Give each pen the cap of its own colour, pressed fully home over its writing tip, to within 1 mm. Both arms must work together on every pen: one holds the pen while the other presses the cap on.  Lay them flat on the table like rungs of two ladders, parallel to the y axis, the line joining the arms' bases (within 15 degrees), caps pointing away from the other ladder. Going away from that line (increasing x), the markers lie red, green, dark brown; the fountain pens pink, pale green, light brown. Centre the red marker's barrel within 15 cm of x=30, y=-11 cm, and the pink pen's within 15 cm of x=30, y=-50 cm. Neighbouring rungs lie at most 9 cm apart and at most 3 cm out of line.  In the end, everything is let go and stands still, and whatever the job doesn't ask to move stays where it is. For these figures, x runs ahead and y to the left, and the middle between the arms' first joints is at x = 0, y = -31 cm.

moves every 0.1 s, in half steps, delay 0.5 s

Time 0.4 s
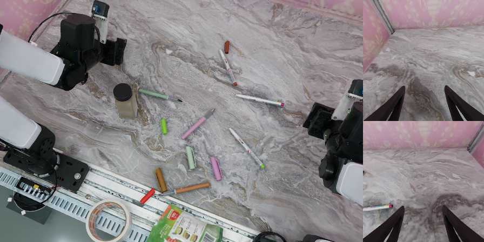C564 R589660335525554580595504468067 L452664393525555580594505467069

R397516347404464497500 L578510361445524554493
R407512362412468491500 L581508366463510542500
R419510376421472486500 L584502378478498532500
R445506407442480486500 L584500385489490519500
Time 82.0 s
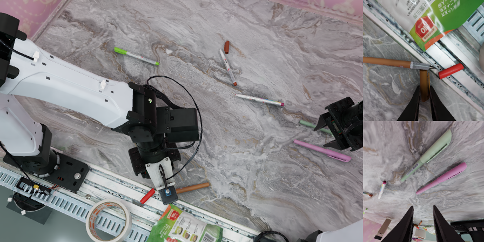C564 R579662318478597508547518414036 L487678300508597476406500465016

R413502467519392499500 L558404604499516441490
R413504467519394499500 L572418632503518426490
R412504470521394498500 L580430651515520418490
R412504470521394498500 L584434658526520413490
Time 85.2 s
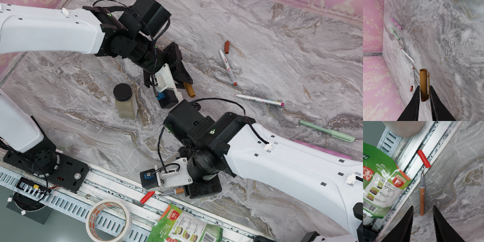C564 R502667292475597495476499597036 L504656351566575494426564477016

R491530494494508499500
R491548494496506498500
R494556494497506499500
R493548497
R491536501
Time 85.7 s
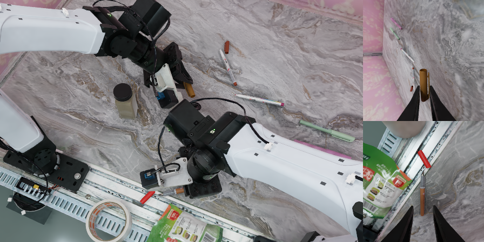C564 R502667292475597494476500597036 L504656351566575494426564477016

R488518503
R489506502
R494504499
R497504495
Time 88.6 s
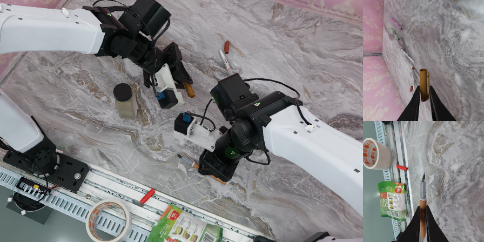C564 R511661300454588490549535580010 L503656351566575494426564477016

R494490574494526516491 L533508463501504497490
R487490557503508508491 L520506477
R488480547512502507491 L509508489
R492472534513500505491 L504510495
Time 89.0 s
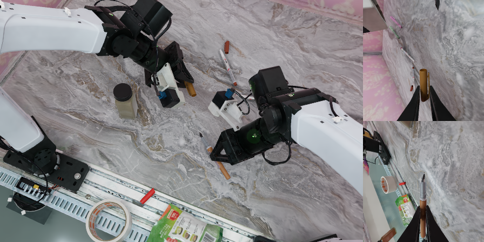C564 R518659307438579497573558536010 L505657352566575495426564477016

R493474529513500505491 L502510496
R493474526513500505491 L501510494
R494476523511500505491 L501510494
R495478521511500505491 L501508494
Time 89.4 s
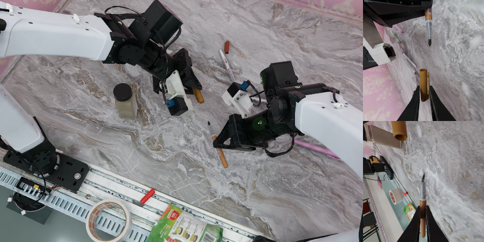C564 R519661314434575501574565517010 L509657348567574495427565479016

R497484517509500503491 L502506496
R500492507 L501506497
R502494503 L499506498
R501496502 L499506498
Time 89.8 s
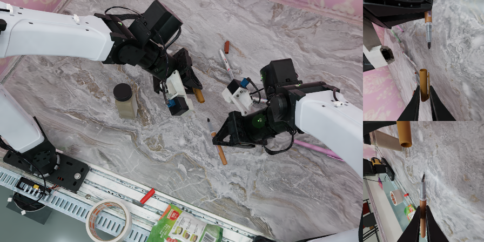C564 R519660316433575502574565518010 L509657348567574495427565479016

R501496502 L500504500
R503496501
R502496499
hold
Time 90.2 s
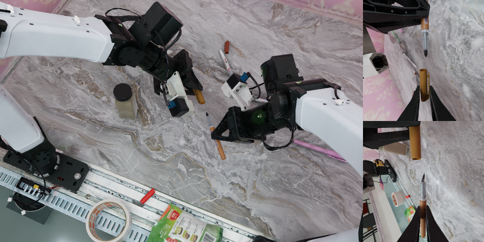C564 R518658318432573505573566520010 L509657347567574495427565479016

hold
hold
R502504499
hold
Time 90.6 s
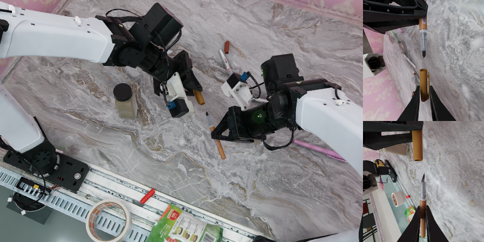C564 R518658318432573505572566521010 L509658347567574495427565478016

R498504504 L503502501
R497504509 L506504501
R496504512 L506502501
R495504518 L506498501
R495506521 L505494504
R495508518 L505494504
R496510512 L505494504
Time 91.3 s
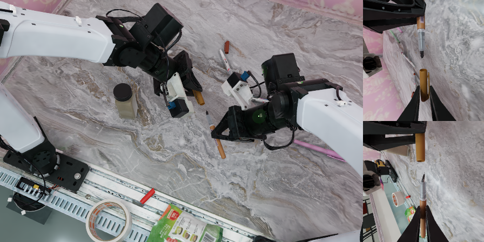C564 R518657318432573506572566521010 L509659347567574494427564478016

R497510507 L505494504
R497510507 L504496502
R497510507 L504496502
R497510507 L504496502
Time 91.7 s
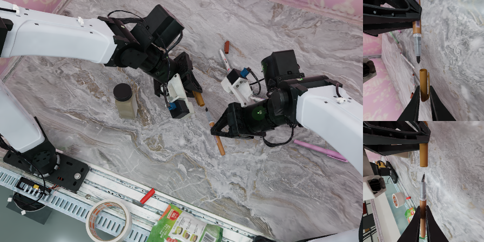C564 R518657320432573507572566522010 L509659347566575494426564478016

R498508504 L503496501
R498504501
hold
hold
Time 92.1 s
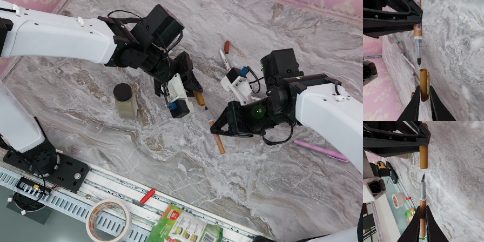C564 R518657321432573506572566522010 L510659347567574494426564478016

hold
hold
R501500504
R498500508
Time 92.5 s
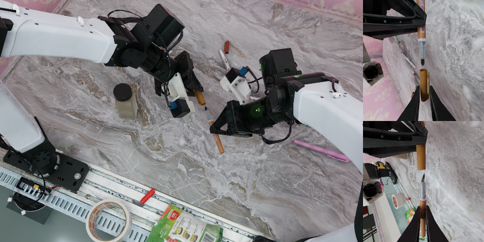C564 R517658322432573506572566521010 L510659348567574495427565478016

R496500512
R497502514
R498504511
R499504506
hold
R502504496
R502502496
R502502496
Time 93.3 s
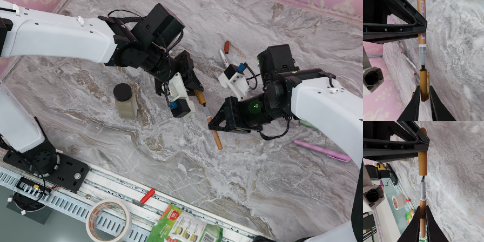C564 R517657324432573506572566521010 L510659348567574495427565478016

R501502497
R501502497
R501502497
R502502499
R501502497
R502502499
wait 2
R501502504 L501500494
R500502507 L502500492
R497500521502500499491 L505500479497502499490
R496496529504500499491 L504500471496504501490
R496492541510500501491 L505500461494506499490
R496486548517500500491 L504500452492508498490
R495482554523500502491 L500500447489510498490
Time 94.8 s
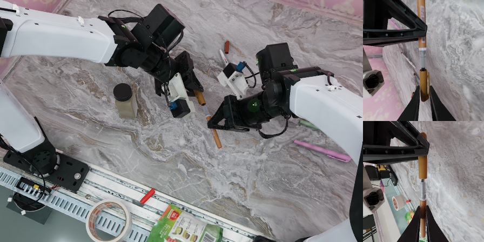C564 R516658325432573506572566521010 L510659347567574494427564478016

R495476564528500503491 L499498438488514496490
R494470574534502504491 L501496430485518496490
R495462585539502505491 L501492422484522494490
R494456595544504504491 L502490414483526492490
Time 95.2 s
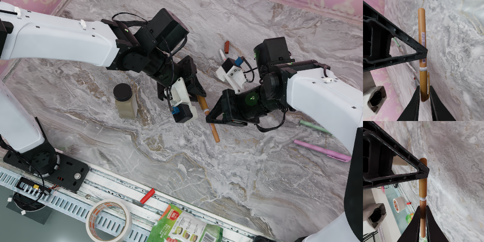C564 R515658328432573506572566520010 L512659343566574492426564478016

R491448605548504506491 L503488404480528492490
R492450602548504506491 L501490405478530493490
R491450605549504505491 L503490404478530493490
R494464581539504505491 L504492430487524495490
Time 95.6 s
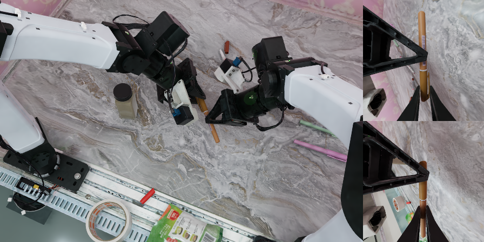C564 R515658328432573503572566520010 L511660343566575492426562476016

R495476561532504505491 L504494452494518494490
R495482549528504505491 L504494463497516495490
R497488536522502504491 L503494476499512496490
R497492524517502503491 L502494489502508496490
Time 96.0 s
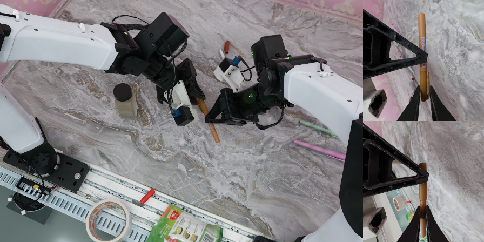C564 R515658328433574502573566520010 L511659342566575493426562475016

R498496516512502504491 L502494496505506497490
R498498508508502502491 L501494502507504496490
R502500503506502501491 L502494506508502497490
R503502498503502501491 L502494511508502497490
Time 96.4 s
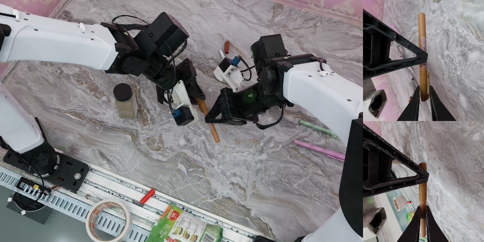C564 R515658328433574502573566520010 L511659342566575493426562475016

R503502498 L502494511508502497490
R504504492500502500491 L501492516509500496490
R505504487497502499491 L502492521511498498490
R505506479494502499491 L501492526512496497490
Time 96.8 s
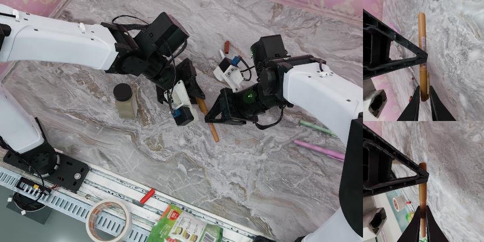C564 R515658328432574502572566520010 L511660342565575493426562475016

R505506479494502499491 L501492523512498497490
R507504481 L503492522512498497490
R507504481 L503492522511498495490
R507504481 L503492522509498496490
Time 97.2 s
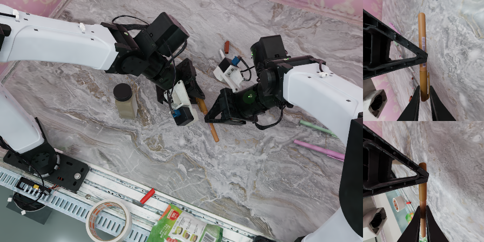C564 R515658328432573503572566520010 L511660343565576494426562475016

R507504481 L503490522509498496490
R507504481 L503490522509498496490
R507504481494502499491 L505490521509498496490
R508504483493500497491 L503492522509496496490
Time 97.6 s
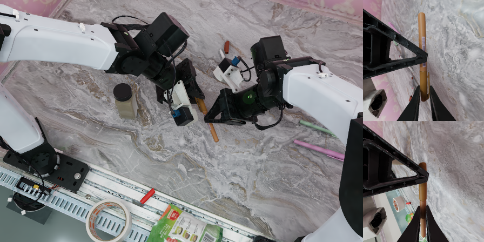C564 R515659328432573503572566521010 L511660343565576494425562476016

R506504484493500497491 L502492521508494497490
R504506485493498497491 L502494521508494497490
R503506483493498497491 L501494519506494498490
R504506485493498497491 L500494517506494498490
R505506482492498498491 L501494516506494498490
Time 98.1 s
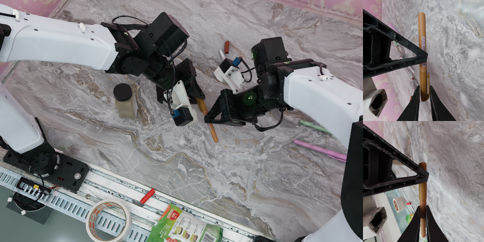C564 R515658328432573504572567520010 L511660343565575494425563478016

R505506482492498498491 L501496516506494498490
R502504496496500501491 L501498502503498501490
R498502511500500500491 L502502484497502502490
R499502506 L499502488498500501514
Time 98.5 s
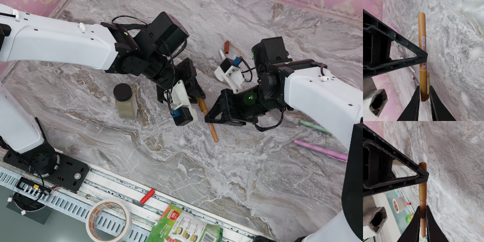C564 R515658328432573505572566520010 L511659343566575494426563478016

R498504501496500501491 L500502493499500503514
R498504501 L497498492499500503524
R496500512 L494498477494504502513
R495498521508500504491 L478478464492506503507
R492496524511500505491 L463462455489508502500
R516500523501510497491 L441470431463484517500
R537504523493522490491 L428496407434462535500
R570508525479544480491 L425522389414444548500
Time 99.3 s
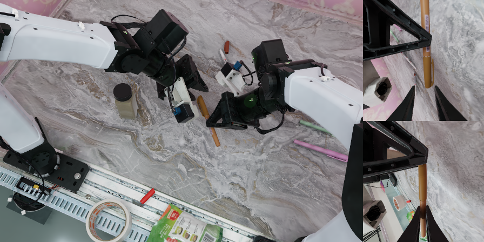C564 R516659325433574501574566516010 L511659346566575500427564478038

R598508531470562470491 L428532382408432552500
R616506536467576465491 L432530382413424554500
R621500539466584460491 L433526386419418555500
R622498546470588460491 L435522389427414556500
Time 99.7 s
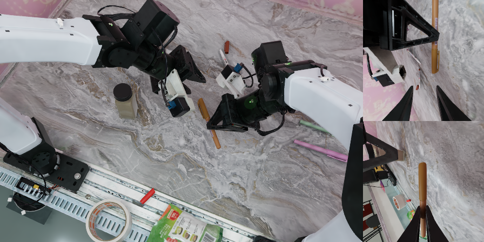C564 R517660324434575500575565513010 L507651346568574503430566473041

R624498544470592460491 L434522395433410557500
R624502544472594459491 L432524396441404559500
R626506543472596459491 L431524397446402560500
R627512542474598457491 L432522399455398559500
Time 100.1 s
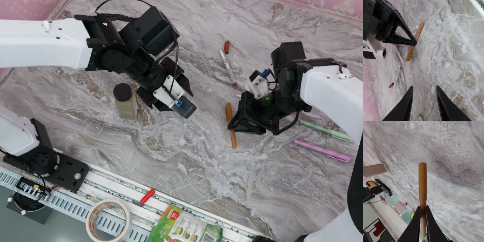C564 R531663325447585503582552478010 L500652334554584494436537433041

R629514541475600456491 L430522403463394559500
R631512540479600454491 L429526405471390558500
R631512540482600452491 L428530407480388559500
R631512537487602448491 L429534408487388557500
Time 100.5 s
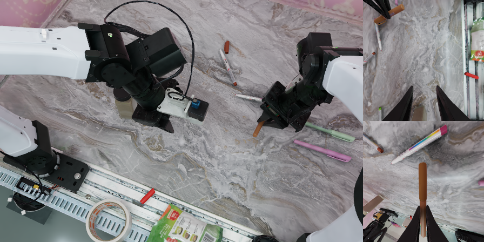C564 R550663329468594506571528435010 L495653322539592490466504406041

R632512534489602447491 L429536413495388554500
R632512539494598448491 L434542419502398547500
R630514543499594448491 L441546424508410540500
R597528536499568460491 L448558451508442533500
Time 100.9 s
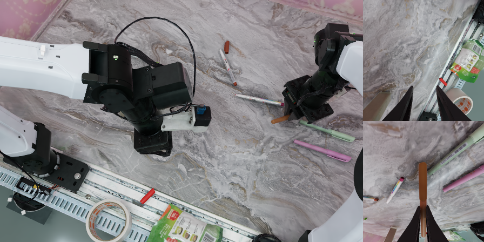C564 R567665333489599502536505407010 L490654308525596490513487402041

R563542530500544471491 L450564476505472528500
R534544518499524481491 L453550495503488522500
R523538520503514486491 L451538499503494522500
R523524523507508488491 L452528496503498522500
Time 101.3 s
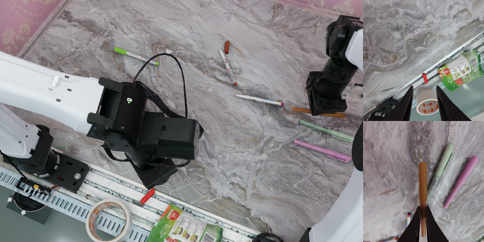C564 R585668338511599493488495401010 L487658294511599495558490419041

R519520521508504490491 L452524496503500522500
R517516518506502491491 L449524496504500524500
R516516513504502492491 L447524497504500524500
R516512516504502492491 L450522497503500522500
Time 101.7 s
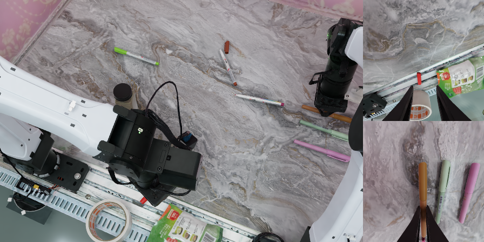C564 R592674339519597486466493406010 L486664289507600498570493429041

R514510514504502492491 L460514498502500518500
R516510513502500492491 L476504497501502509500
R515510512502500492491 L488500496
R512508511501500494491 L493500497
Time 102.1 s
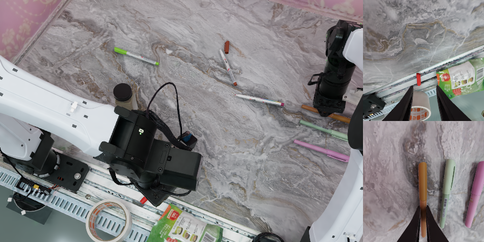C564 R593675340520597487464495407010 L486665289507600498571494430041

R509504511
R504502509
R503502508 L502498496
R501502504 L503498498
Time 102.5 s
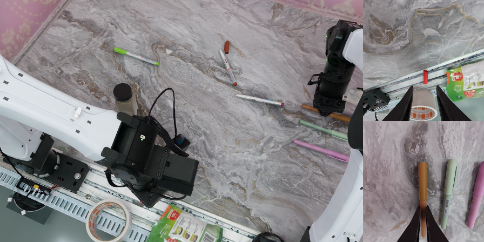C564 R593676341521597488464496407010 L481667290499600500572501430041

L503498498
hold
hold
hold
